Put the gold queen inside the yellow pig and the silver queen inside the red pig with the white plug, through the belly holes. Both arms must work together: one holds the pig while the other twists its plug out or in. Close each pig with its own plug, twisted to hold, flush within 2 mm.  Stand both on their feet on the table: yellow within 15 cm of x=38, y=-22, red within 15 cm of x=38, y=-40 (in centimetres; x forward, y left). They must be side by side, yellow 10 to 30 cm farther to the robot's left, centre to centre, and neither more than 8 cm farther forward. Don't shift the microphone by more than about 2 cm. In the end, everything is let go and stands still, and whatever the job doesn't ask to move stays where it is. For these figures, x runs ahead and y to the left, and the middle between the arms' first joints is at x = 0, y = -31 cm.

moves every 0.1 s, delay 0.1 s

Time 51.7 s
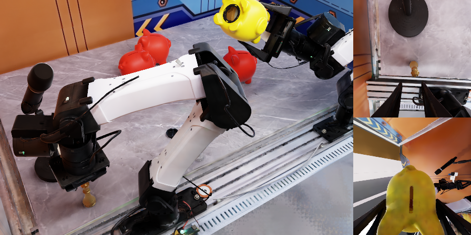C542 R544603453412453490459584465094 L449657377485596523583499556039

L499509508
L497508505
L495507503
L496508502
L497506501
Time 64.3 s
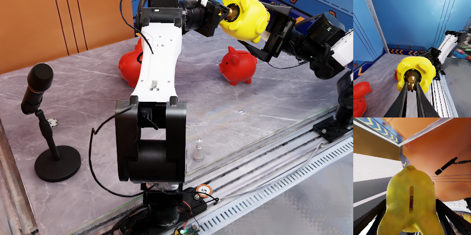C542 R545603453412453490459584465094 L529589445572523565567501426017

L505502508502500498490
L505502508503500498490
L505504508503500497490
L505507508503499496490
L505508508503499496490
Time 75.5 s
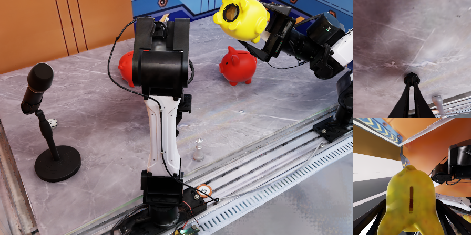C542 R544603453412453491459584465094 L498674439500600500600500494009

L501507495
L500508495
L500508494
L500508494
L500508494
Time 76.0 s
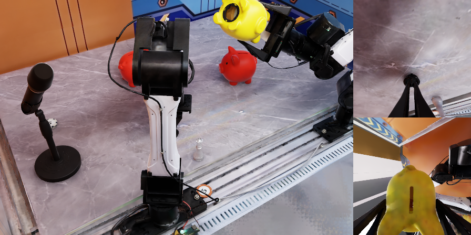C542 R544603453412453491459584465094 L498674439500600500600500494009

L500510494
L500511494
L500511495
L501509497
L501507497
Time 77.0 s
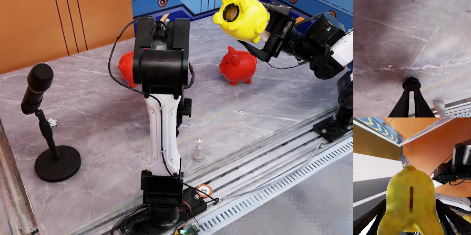C542 R544603453412453491459584465094 L498678438500600499600500494009

L500502497
hold
hold
hold
L500500500500500500490
L500500500500500500490
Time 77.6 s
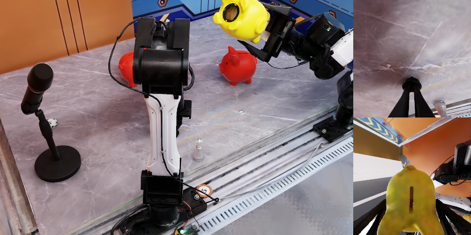C542 R544603453412453491459584465094 L498678438500600499600500494001

hold
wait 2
L501485501
L502471501501500499499
L509450503507500496499
L515433507514500493499
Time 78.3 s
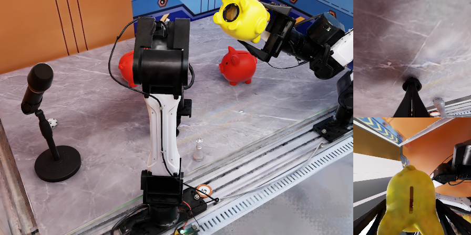C542 R544603453412453491459584465094 L499674438500600499600500494001

L521423504519500490499
L524422501521500487499
L524425495520500485499
L524426492520500483499
L523426491520500483499
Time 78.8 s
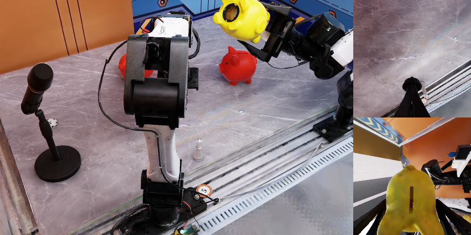C542 R544603453412453491459584465094 L505646439512596526599489493001

L522426490521501482499
L521426490521501482499
L520426489521501481499
L519426490522501481499
L518425491522502480499
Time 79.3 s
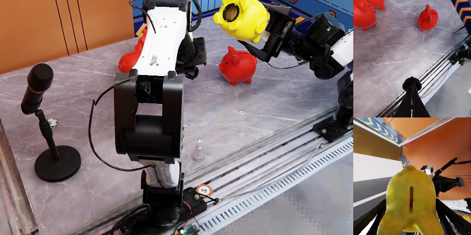C542 R544603453412453491459584465094 L512620435529582550596473488001

L519423495522503480499
L518421499522503479499
L521421509522504479499
L523420518522505478499
L525437524519505482499
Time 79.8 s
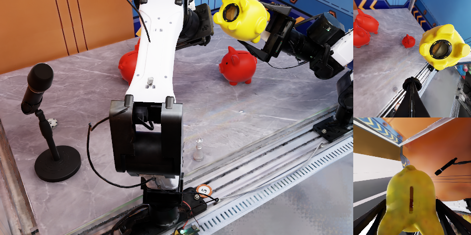C542 R544603453412453491459584465094 L518596436546560565587455480001

L524456525515505486499
L521473522512504490499
L518476516511504492499
L514482512510503494499
L512486510509502496499
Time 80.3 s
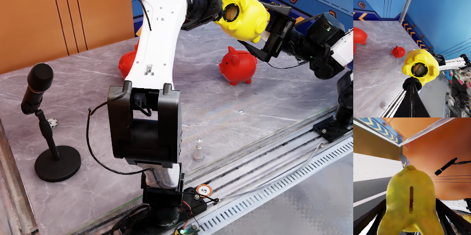C542 R544603453412453491459584465094 L524590444554550568581447475001

L511490508508502497499
L509490508508501498499
L506490509508500499499
L506490509508500499499
L506490509508500499499
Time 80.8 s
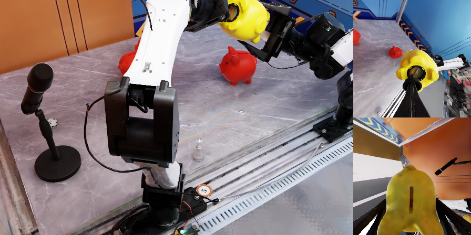C542 R544603453412453491459584465094 L528592445556549567579446473001

L504489507507500499499
L502487506507500499499
L500485505507500499499
L500485504508500499499
L500485504508500499499
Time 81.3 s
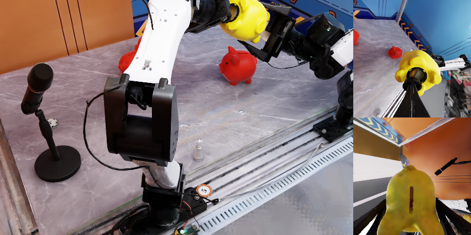C542 R544603453412453491459584465094 L529593446556549567580446473001

L500485504508500499499
L500487502506500499499
L500490501505500500499
L500493499503500500499
L500494498
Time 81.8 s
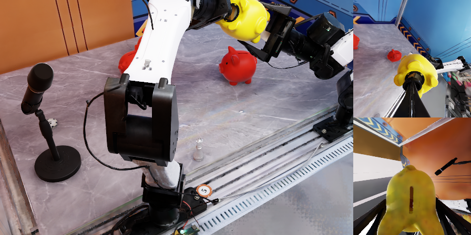C542 R544603453412453491459584465094 L529590448556545569579446471001

L500496498
L500497498
L500498499
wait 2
L502499500
L504500502501501501499
L506501503502501501499
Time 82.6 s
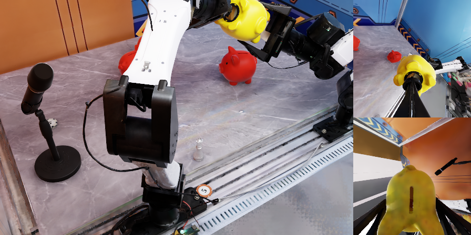C542 R544603453412453491459584465094 L529589447557544570579447470001

L506501505502501502499
L503502505
L501504505
L500504505
L500504504
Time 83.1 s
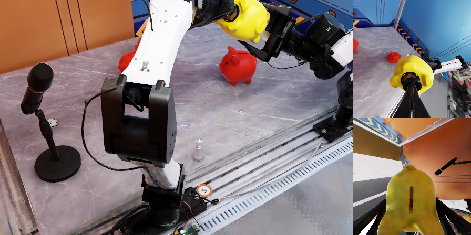C542 R544603453412453491459584465094 L530589447557543570579449467001

L501504504
L501505504
L501504504
L500504503
L500503501
hold
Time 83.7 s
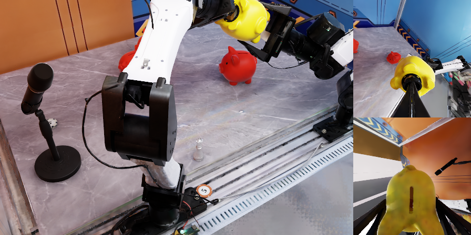C542 R544603453412453491459584465094 L531589448556544570580449468001

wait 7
L500502500
L501502500
hold
L501500500
L501500500
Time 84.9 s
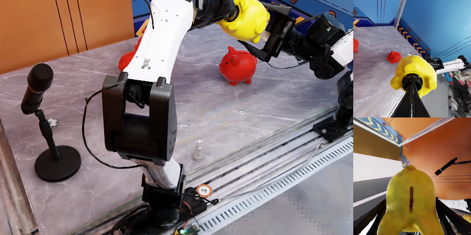C542 R544603453412453491459584465094 L531590448556544570580449468001

L502500500
L502500500
L501500500
L500500501
L501501501
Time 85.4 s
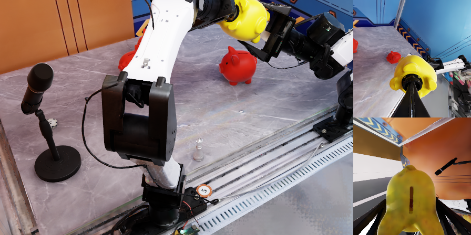C542 R544603453412453491459584465094 L531591448556544570580449468001

hold
L501501500
L501502500
hold
L501501499
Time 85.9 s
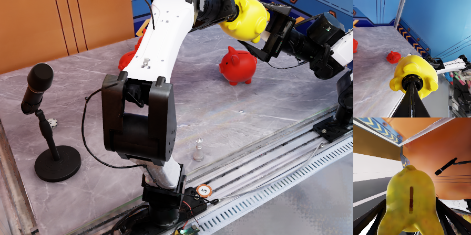C542 R544603453412453491459584465094 L532592449556544570580449468001

L501501499
L501502497
L501502496
L501502495
L501503495
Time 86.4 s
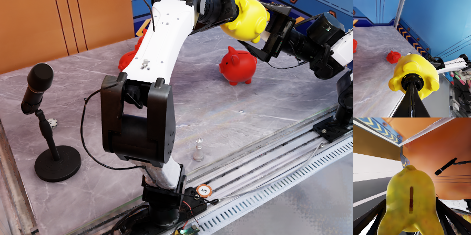C542 R544603453412453491459584465094 L532592448556544570580450467001

L501504495497501499499
L501505495495502500499
L501505496491504502499
L501505496487507503499
L503505496485509504499
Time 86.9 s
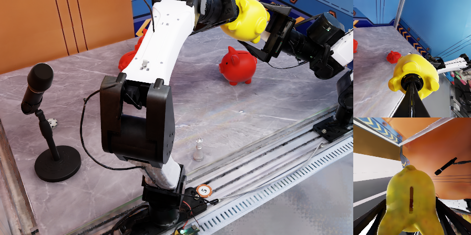C542 R544603453412453491458584465094 L532592449557548567580450467001

L503506495485509504499
L504508493486509504499
L504508492487509503499
L505507494489507502499
L505506495492506500499
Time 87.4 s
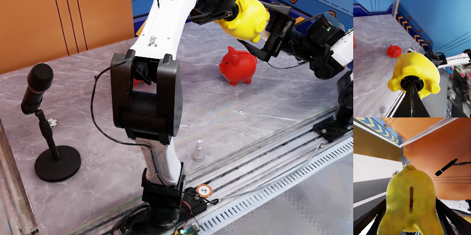C542 R544603454412453492458584465094 L533593450558558558581451468001

L504504497494504499499
L505504498495504499499
L505504499495503499499
L505504499495503499499
L504504499495503498499
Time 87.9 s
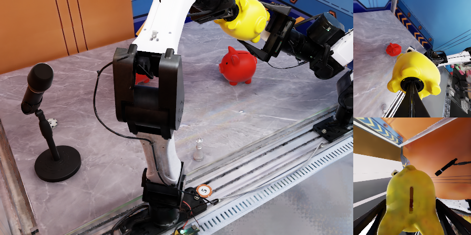C542 R544603454412453492458584465094 L533593450558559556581452468001

L503504499496503498499
L504503499496503498499
L505504499496503498499
L504504499496502499499
L502503499497501499499
